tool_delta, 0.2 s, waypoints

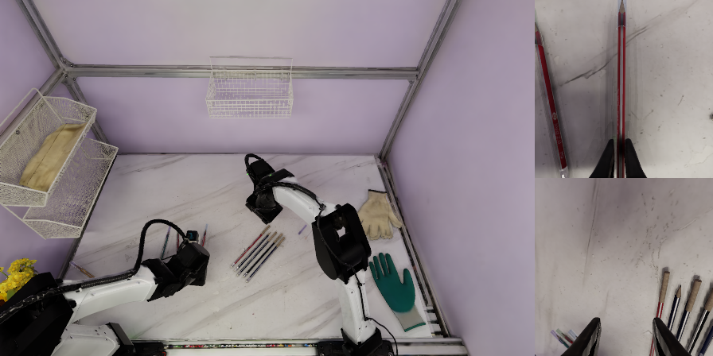R -16 824 516, -21 96 20, 74 29 -60, 46. L -208 872 350, 5 86 51, 100 -1 -9, 6. Camera 906, 1 78 63, 100 -1 0

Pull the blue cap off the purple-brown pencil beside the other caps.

R500500500500500500500 L534547500484499527494
